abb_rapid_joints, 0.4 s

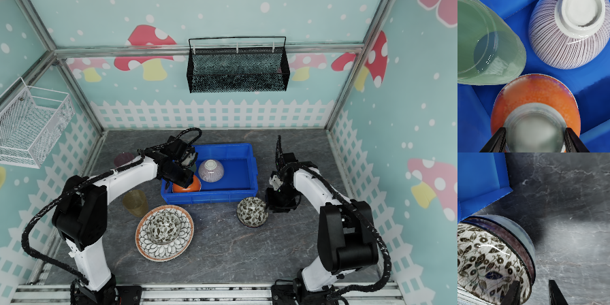R joints 7 91 61 -58 -17 8, 264 -222 83, -1 29 -96, -1 -96 -29, 27. L joints -28 109 81 -38 0 1, 396 100 88, 35 -18 -92, -47 -88 -1, 51. Camera -127 -69 884, 64 0 -77, -1 -100 0
T_ROB_R: MoveAbsJ [6.7,91.2,61.1,-58.5,-17.1,7.6], vmax, fine, tool0;
T_ROB_R: g_MoveTo 27.4;
T_ROB_L: MoveAbsJ [-27.9,108.8,80.5,-37.5,0.1,0.8], vmax, fine, tool0;
T_ROB_L: g_MoveTo 51.1;

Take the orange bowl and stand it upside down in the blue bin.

T_ROB_R: MoveAbsJ [7.7,91.6,59.9,-56.2,-17.0,8.0], vmax, fine, tool0;
T_ROB_R: g_MoveTo 27.8;
T_ROB_L: MoveAbsJ [-27.9,109.1,77.5,-34.4,-0.3,1.0], vmax, fine, tool0;
T_ROB_L: g_MoveTo 9.9;
